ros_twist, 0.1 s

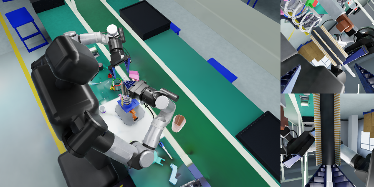R 288 13 391, -26 93 -28, -96 -27 -1, 10. L 311 101 355, -30 -90 -32, 64 -44 63, 102. Camera 26 -536 1228, 29 45 -84, 83 -55 0

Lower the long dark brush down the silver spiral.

right_twist: {linear: {x: 0.004, y: 0.003, z: -0.026}, angular: {x: 0.00, y: 0.00, z: 0.00}}
right_gripper: {position: 0.000}
left_twist: {linear: {x: 0.000, y: 0.000, z: 0.000}, angular: {x: 0.00, y: 0.00, z: 0.00}}
left_gripper: {position: 0.103}
